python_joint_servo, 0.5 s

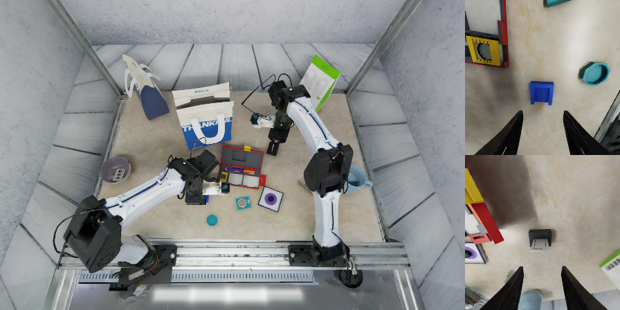R joints 18 133 128 -86 1 -54, 431 -181 110, 0 -2 -100, 94 -34 1, 54. L joints -41 93 60 -57 1 50, 208 123 63, 1 -3 -100, -100 0 -1, 56. Camera 0 0 850, 43 0 -90, 0 -100 0
right.servo_j([0.306, 2.329, 2.238, -1.496, 0.022, -0.938])
right.gripper.move(0.054)
left.servo_j([-0.715, 1.615, 1.052, -0.989, 0.026, 0.867])
left.gripper.move(0.056)

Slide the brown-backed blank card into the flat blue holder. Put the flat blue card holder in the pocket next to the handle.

right.servo_j([0.306, 2.329, 2.242, -1.496, 0.014, -0.938])
left.servo_j([-0.711, 1.626, 1.056, -1.006, 0.011, 0.872])
left.gripper.move(0.057)
